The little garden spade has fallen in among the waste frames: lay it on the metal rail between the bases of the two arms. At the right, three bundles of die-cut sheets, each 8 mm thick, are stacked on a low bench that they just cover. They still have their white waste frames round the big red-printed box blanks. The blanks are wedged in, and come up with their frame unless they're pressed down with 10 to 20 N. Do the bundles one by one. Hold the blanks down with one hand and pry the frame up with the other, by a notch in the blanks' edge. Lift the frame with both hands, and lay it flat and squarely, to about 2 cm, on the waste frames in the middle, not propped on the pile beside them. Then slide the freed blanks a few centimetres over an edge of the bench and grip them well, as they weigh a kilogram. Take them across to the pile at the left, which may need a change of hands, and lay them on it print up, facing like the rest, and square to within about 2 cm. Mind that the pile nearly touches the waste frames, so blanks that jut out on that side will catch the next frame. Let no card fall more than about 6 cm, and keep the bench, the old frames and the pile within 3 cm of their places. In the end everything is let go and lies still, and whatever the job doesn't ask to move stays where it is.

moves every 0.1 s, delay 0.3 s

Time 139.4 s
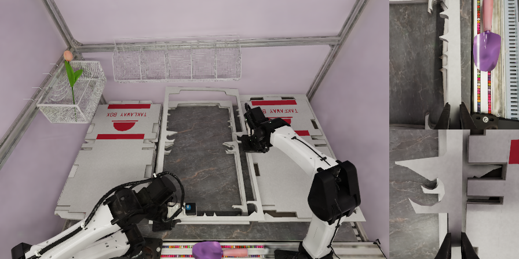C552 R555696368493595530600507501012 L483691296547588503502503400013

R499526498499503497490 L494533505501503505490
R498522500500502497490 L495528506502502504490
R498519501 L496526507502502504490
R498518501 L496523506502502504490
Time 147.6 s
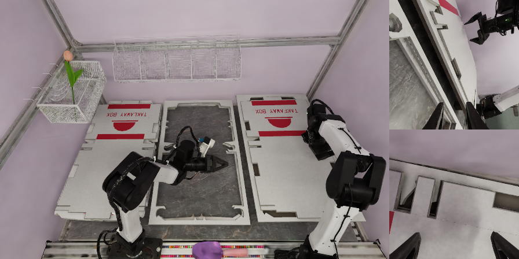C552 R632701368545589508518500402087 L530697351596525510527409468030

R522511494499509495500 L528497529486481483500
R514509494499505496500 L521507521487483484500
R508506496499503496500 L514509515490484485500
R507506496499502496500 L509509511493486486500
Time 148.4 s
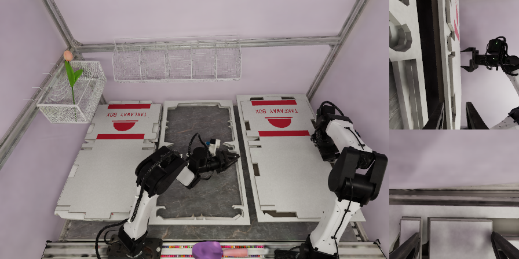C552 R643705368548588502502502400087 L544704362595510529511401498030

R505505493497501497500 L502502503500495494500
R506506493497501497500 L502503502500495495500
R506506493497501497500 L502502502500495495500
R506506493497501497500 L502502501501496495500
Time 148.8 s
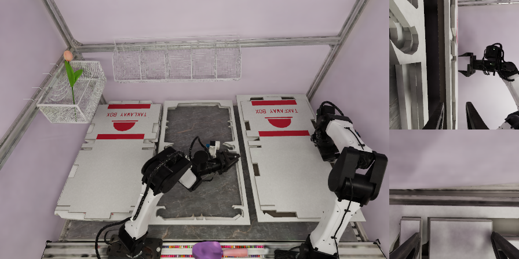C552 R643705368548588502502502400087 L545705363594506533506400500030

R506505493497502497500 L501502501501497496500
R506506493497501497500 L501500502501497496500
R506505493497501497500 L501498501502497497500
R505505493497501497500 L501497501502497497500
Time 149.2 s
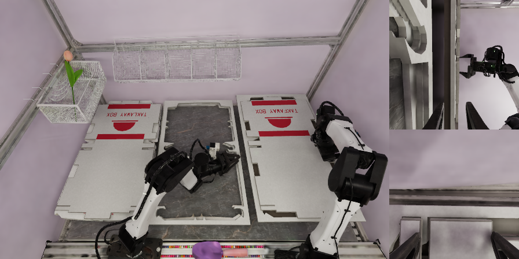C552 R643705368548588502502502400088 L545707363594505535504400502030

R505506493497501497500 L500498501502497497500
R506506493497501497500 L500498501501498497500
R506506493497501497500 L500499500501498498500
R505505493497501497500
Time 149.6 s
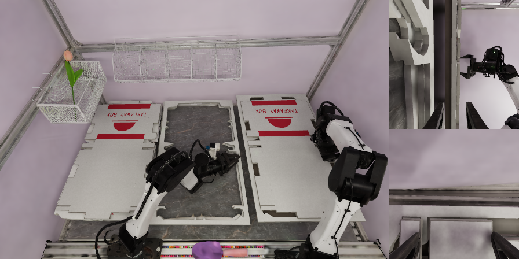C552 R643705368548588502502502400088 L545707364594504535503400502030

R505505493497501497500
R506505493497501497500
R506506493497501497500
R506506493497501497500
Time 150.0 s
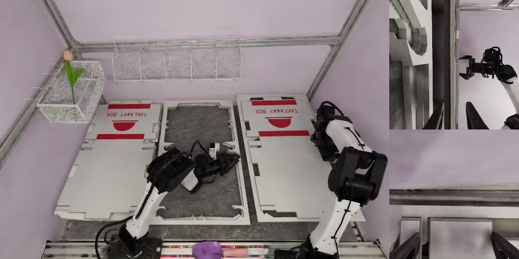C552 R643705368548588502502502400088 L546707364593502536502400501030

R505505493497501497500
R506505493497501497500
R506506493497501497500
R506506493497501497500
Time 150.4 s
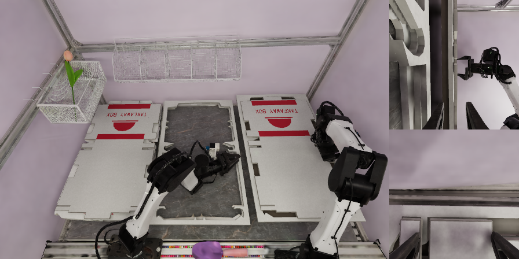C552 R643705368548588502502502400088 L546707364593501537501400501030

R505505493497501497500
R505506493497501497500
R505506493497501497500
R506505493497501497500
R506506493497501497500
R505506493497501497500
R505502493497501497500
R505498494497501497500
R504494494497501497500
R504490495497501497500
R505491495497502497500
R506493494498501497500
R506496494498501497500
R506498493497501497500
R506498493497501497500
R506498493497501497500
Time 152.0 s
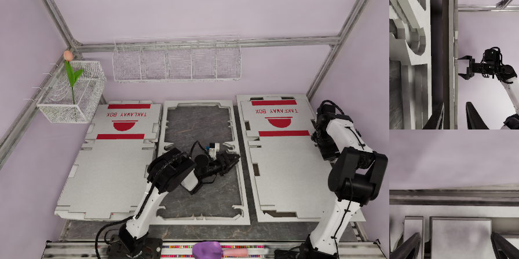C552 R643703368548588502502502400088 L545707364593502537501400501030

R506498493497501497500
R506498493497501497500
R505498493497501498500
R503499495
R501499497
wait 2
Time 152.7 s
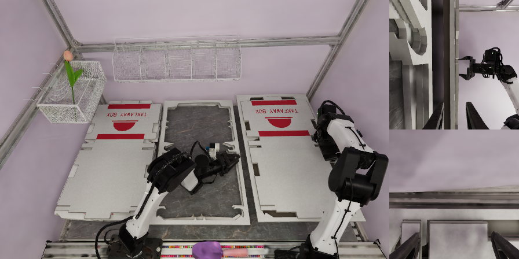C552 R644703367549587501501500400088 L545707364593502537502400501030

hold
hold
hold
hold
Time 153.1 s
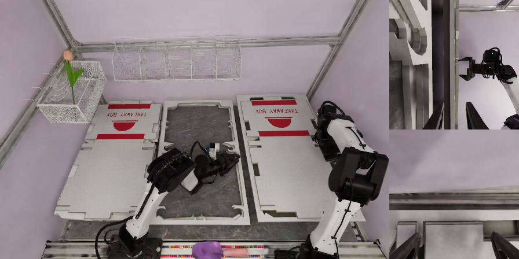C552 R644703366550587499500499400088 L545707364593502537502400501030

hold
R500503501
R501506501
R501507500
R500509500
R500512500
R500512498
R500510498
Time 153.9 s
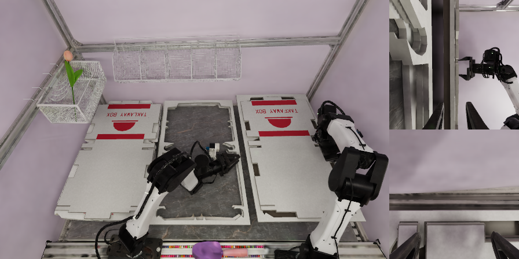C552 R644703367550587500500499400088 L545707364593502537502400501030

R500508498
R500506498
R500506498
R500506498
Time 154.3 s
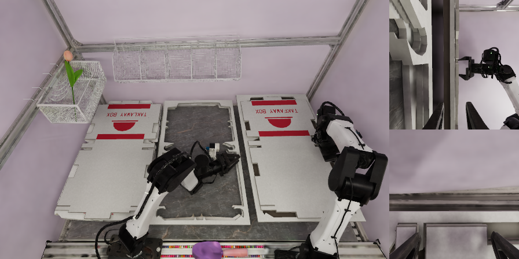C552 R644704367550586500500500400088 L545707364593502537502400501030

R500505498
R500504499
R500502500
hold
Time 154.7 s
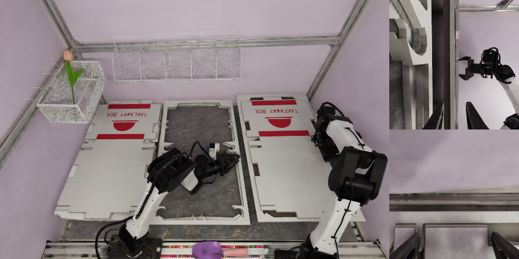C552 R644705367550587500500499400088 L545707364593502537502400501030

hold
hold
R499501500
R499501500500500500460
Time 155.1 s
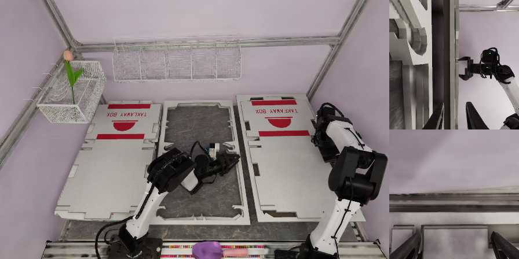C552 R645706366550586500500499400088 L545707364593502537502400501030

R499501500500500500460
R499501500500500500460
R499501500500500500460
R499501500500500500460
R496499501501499500490
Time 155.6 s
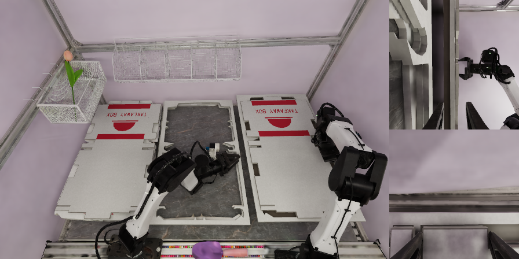C552 R645706366550586499500499400080 L545707364593502537502400501030

R493497503
R484494504502498501490
R476491504502497502490
R464492503503497502490
R450492503503497503490
R437493502503497504490
R428492501502496507490
R425493500502495509490
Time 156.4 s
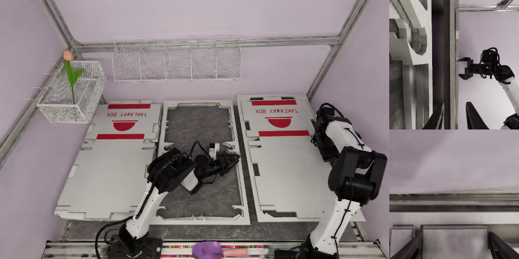C552 R644706366551586499500499400080 L545707364593502537502400501030

R424493498502496511490
R431493496501496512490
R437494495501497512490
R455495494501498510490
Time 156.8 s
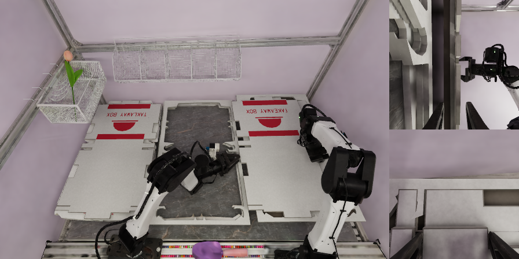C552 R633706367555584500500500400080 L545707364593502537502400501030

R470497493501500508490
R483499493500501506514
R490501491499502504508
R490501491500502504507
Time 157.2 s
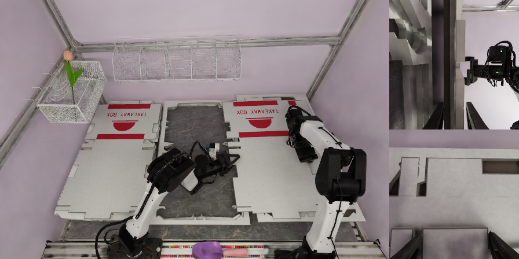C552 R621706367554584501502500400080 L545707364593502537502400501030

R491496490499502504500
R492491491499502505500
R493482492499502505500
R495473491499502505500
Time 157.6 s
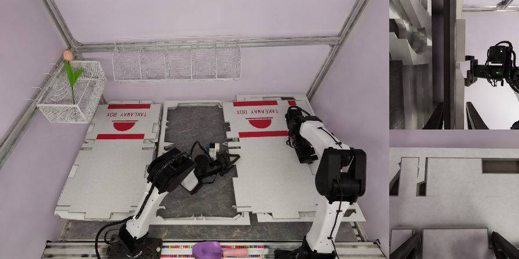C552 R621706367554584501501500400087 L545707364593502537502400501030

R495474493500501504500
R495477495501501503500
R496482495
R497482497503501501500
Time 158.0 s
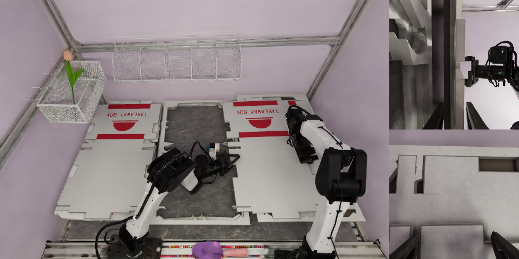C552 R620704366552585499501498400087 L545707364593502537502400501030

R498481499504501501500
R498481500504501501500
R498483500504501501500
R499487501503501500500
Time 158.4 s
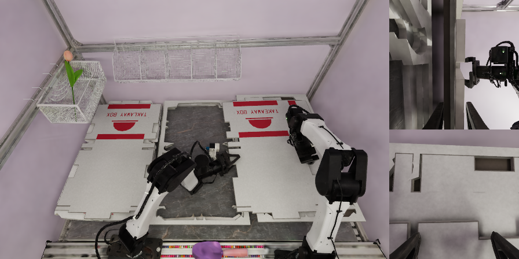C552 R620704365551586497501496400087 L545707364593502537502400501030

R499495500
hold
R499502500
R500503500
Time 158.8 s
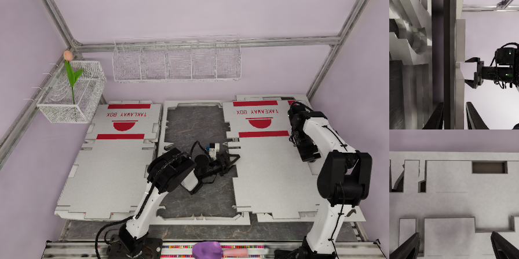C552 R619699365550586500501500400087 L545707364593502537502400501030

R500502501
R500502501
R500502501
R500502501
R500502500
R500502501
R501502500
R501502500
R500502500
R500502500
R500502500
R501502500
R501502500
R500502500 L502499500
L504499500
L507498500500499500500
R501502500 L511497500500498500500
L512497500
L512495502
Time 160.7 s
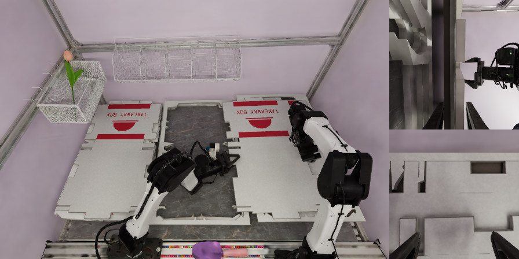C552 R619699364550586500500500400087 L545707364593502537502400501030

L508496503501499499470
L505497504501499499470
L504498503501499499489
L504500502499499500494
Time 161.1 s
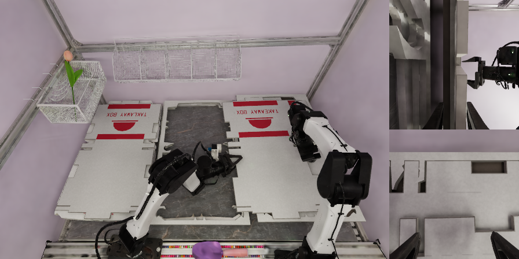C552 R619699365550586500500500400087 L548707363592502538502400502021

L504499502500499500494
L504500503500499500494
R501498499502500502493 L503496503
R502496499503499504493 L503493502501499499494
R503489500508498508490 L503485502502499498494
R505481500513498512493 L503477502503499496494
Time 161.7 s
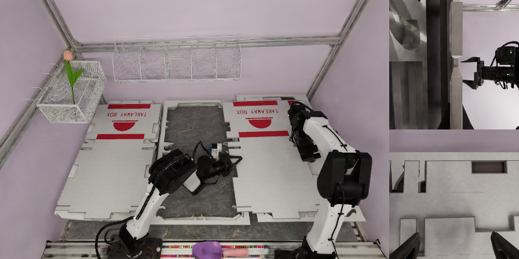C552 R619699365550586500500500400086 L548706363592501538501400501007

R506471502518497515490 L502468502504499495494
R505464505522496517493 L502459501506499494494
R503464507523494518490 L502450501507499493494
R501468507523493518493 L501443500508499491494
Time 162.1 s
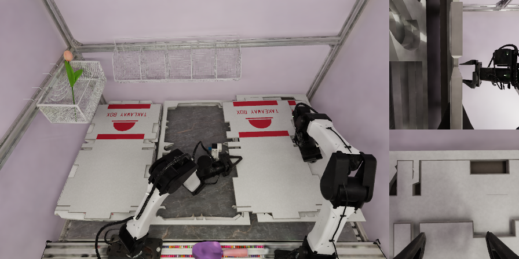C552 R621701363547588501500501400075 L548706363592501538501400501007

R499470508522492518489 L501436500509499489494
R498469509523492519493 L500429500511500487494
R498466510524492518490 L499422500512500485494
R496472509519493514493 L499425500512500484494
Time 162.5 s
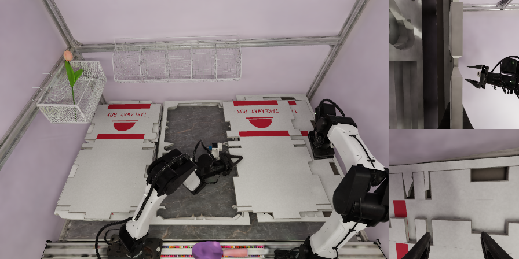C552 R625692362531593519498520402060 L548705363592504538504400501007

R495470509519492513500 L499419500513500482494
R493476509515493509500 L499421500513500481494
R493480508512494506500 L499422500513500481494
R494482506510495503500 L499423500513500481494
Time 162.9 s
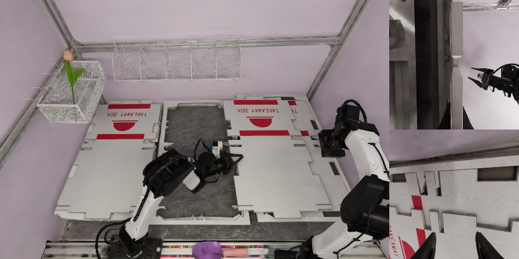C552 R628687362516593534495535406049 L549703363592506538506400500007

R494483506508496502500 L498423500513500481494
R495483505508496501500 L499423500513500481494
R497482505508497500500 L499423500513500481494
R498484504507498500500 L499425500513500481494
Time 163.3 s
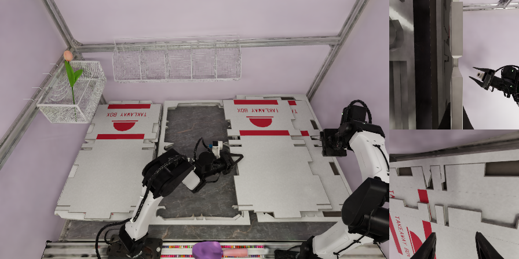C552 R627685363509592539495539408049 L549702363592506538506400500007

R501484503509498504500 L498420499515500479494
R502491502506498504500 L498424499517500480494
R504490501508498508500 L498421499520500480494
R501493501506498506500 L498425499521499481494
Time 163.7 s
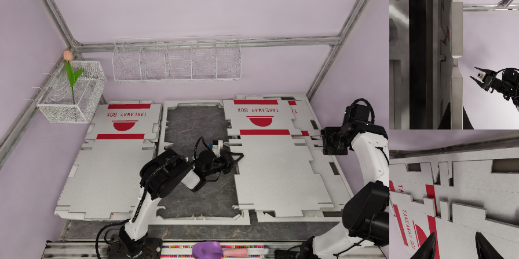C552 R626682364508590544497544410049 L549700363592507538506400503007

R499495501504498505500 L498427499522499481494
R497495502504498504500 L497425499523499481494
R497498502503498503500 L497426499523500481494
R499498502502499502500 L497426499523500481494
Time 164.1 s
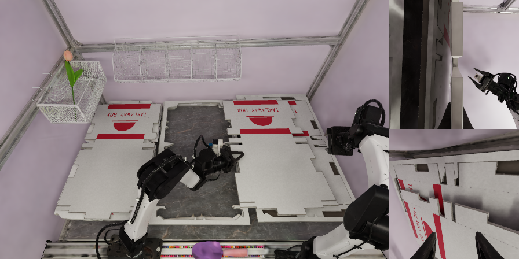C552 R628678364503586551494551414049 L549697363592507539504400507007

L497426499523500481494
L497427499523500481494
L497427499524500481494
R501497501502499502500 L497425499524499480494
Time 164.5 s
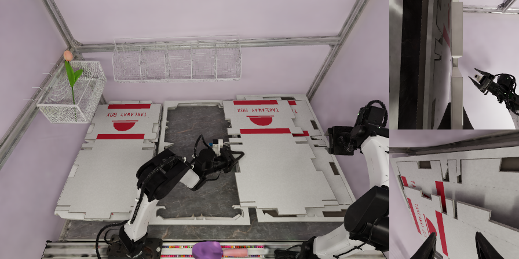C552 R628677364500585553494553415049 L549697363592507539504400508007

R501497501 L498428498524499480494
R501497501 L498433498523500481494
R500498501 L497437498522500482494
R499498501 L497439498522500482494
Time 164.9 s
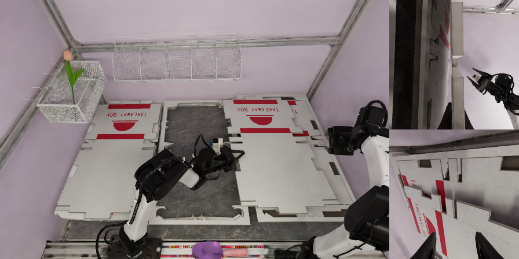C552 R627677364499585553494553415049 L549695363592506539503400507007

L498439497522500482494
L498439497522500482494
L498439498521500482494
L497440498521500482494
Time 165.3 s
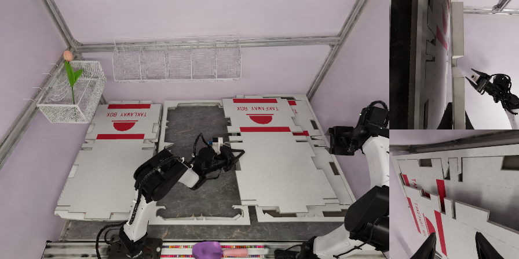C552 R628677364497584554494554416049 L549693363592505540503400506008

L498441498520500482494
L498444498519500482494
L498446498518500482494
L497447498517500482494
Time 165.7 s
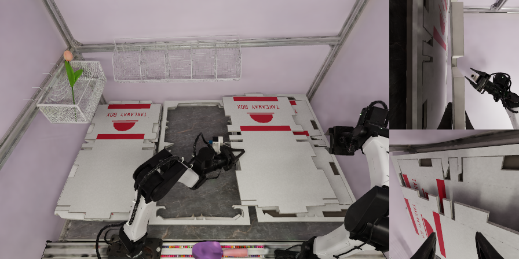C552 R628677364497584554494554416049 L549692363592504540503400504008

L497448497517500482494
L497449497516500482494
L496450496516500483494
L496451497516500483494
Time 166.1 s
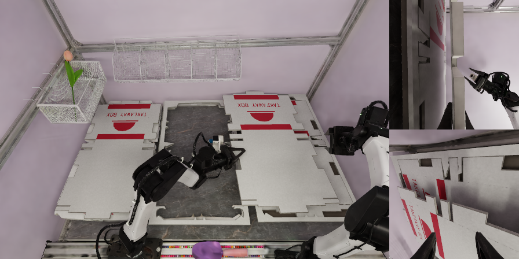C552 R628677364497584554494554416049 L549691363592503540503400502008

L495452496516500483494
L496451496516500483494
L496452496516500483494
L489453496516501484494
L482453496516502484494
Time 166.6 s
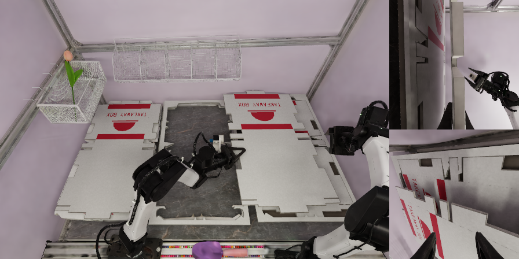C552 R628677364497584554494554416049 L549690364592502539502400501008

R500500502501500500500 L469455493516505486494
R499500503 L456457491515506487494
R499500503502500500500 L458459490515504487494
R494502508505499502500 L457461491515503488494
R491504513508497504500 L456463490515503488494
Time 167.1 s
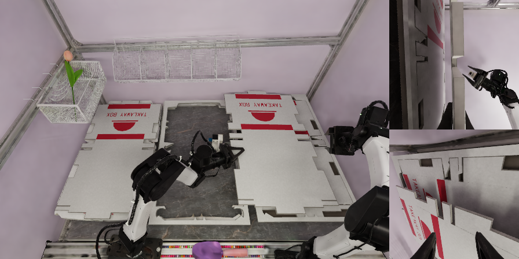C552 R628677364497584555494554416049 L546690364593502536502400501008

R488507514508497506500 L457465486514504489494
R485510518510495508500 L454465486514504490494
R480510522513494509500 L454466487514503490494
R479510523514493510500 L457468486514503491493
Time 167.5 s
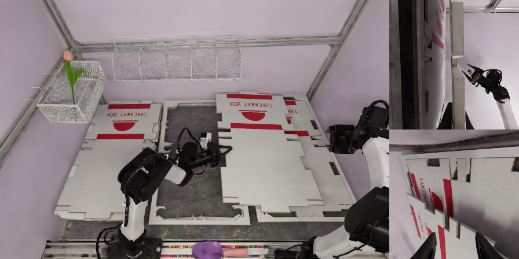C552 R628675367497580560495559420049 L533688365594504535503400503008

R475507523515492510500 L456472487514503492494
R473503523517490510500 L455477487512503494493
R474502521516490509500 L457482486511503495494
R471501518516489510500 L457487486508503497494
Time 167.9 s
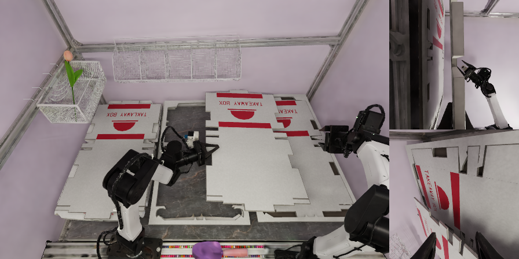C552 R625678371490574566495566425049 L521685365594502534501400504008

R470498516517488510500 L457492486506503498494
R471499513516489509500 L462498486504503499494
R467498510517486510500 L466504486502502500493
R463496508519484510500 L470510487500502501494
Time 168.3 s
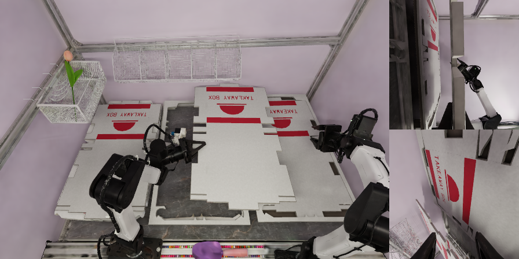C552 R619679376480563575495576435049 L508679365594498534498400500008

R458495502521481511500 L480514488498501501494
R455494497521479511500 L487517490496500501493
R453492490521478510500 L495519493495499501494
R453489485522477509500 L497521494494499501494
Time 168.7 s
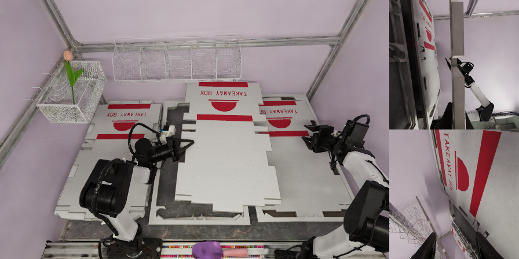C552 R612680379467549581496585447049 L496674364595495531497400494008

R452490478521476507500 L496522496494497501494
R453490472521475506500 L496523498493496500493
R465489478516481504500 L495521500494495500494
R466491474515481504500 L496515503496496500493
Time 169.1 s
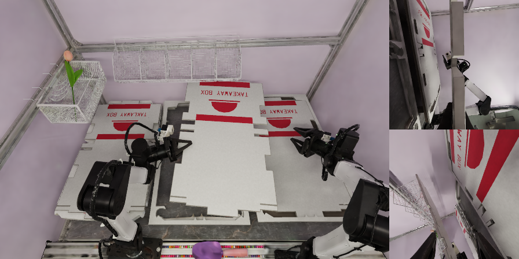C552 R599681376447528580495593464049 L494673362596495527497400491008

R466493469514480503500 L497509506498496500493
R468498470511481503500 L498505506500497500493
R468499466510481502500 L498502504
R471499466510481501500
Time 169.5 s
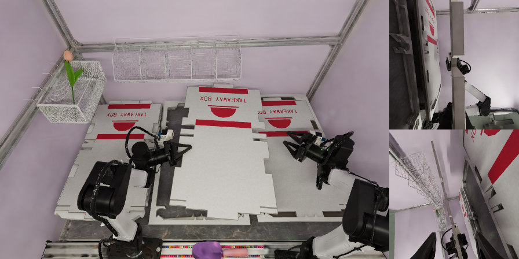C552 R589679370433514573497598478049 L493677360596497529498400497008

R472503464509482501500 L501498497502502500494
R477502471507485501500 L503496495503503500493
R479503474506487501500 L503495494503504500493
R482504477504489500500 L503495495503503500494
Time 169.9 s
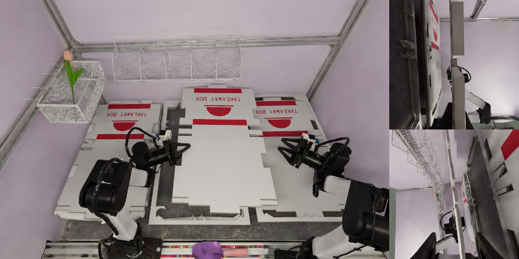C552 R582678362422506562498599488049 L492679363594498534498400499008

R484507478502490501500 L503496495503503500493
R486508481500491501500 L502495496503502500494
R487508483500492501500 L501495498503501500493
R488509484499493501500 L500495500
